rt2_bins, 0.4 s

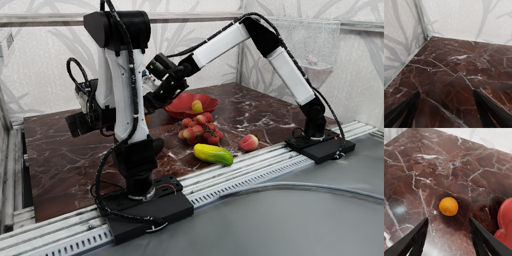R 397 122 71, 60 34 -73, 50 -87 1, 72. L 369 350 79, 89 17 -42, 21 -97 6, 94. Camera -539 472 445, 79 -45 -41, -50 -87 0

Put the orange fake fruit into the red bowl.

0 128 128 128 128 128 128 56 128 128 128 128 128 128 0
